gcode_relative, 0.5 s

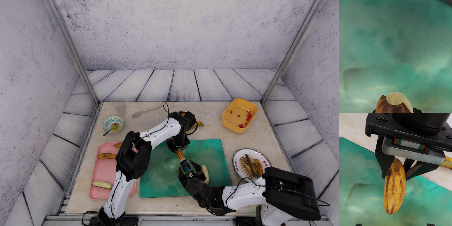R 225 -8 112, 89 31 -33, 41 -87 28, 52. L 328 29 78, 2 0 -100, 44 -90 1, 24. Camera -133 63 888, 66 1 -75, 0 -100 -1

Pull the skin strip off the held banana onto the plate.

T1 G91 G1 X0.0 Y0.0 Z0.0 A0.0 B0.0 C0.0 S51.8
T2 G91 G1 X0.6 Y-0.2 Z0.0 A0.0 B0.3 C0.3 S23.3
